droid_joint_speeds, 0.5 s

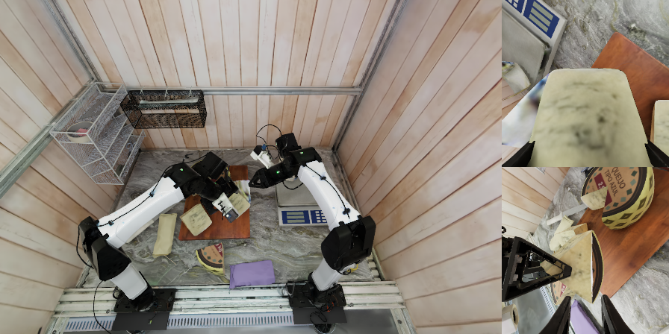R joints 18 95 96 -66 -42 -7, 321 -88 266, 9 74 -67, 59 -58 -56, 27. L joints -43 98 98 -64 8 102, 281 8 222, 22 -40 -89, -49 75 -46, 86. Camera -114 -66 890, 63 -2 -77, -2 -100 0

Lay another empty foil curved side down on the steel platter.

[0.05, 0.01, -0.07, 0.12, 0.03, 0.06, 0.73, 0.00, 0.00, 0.00, 0.00, 0.00, 0.00, 0.11]
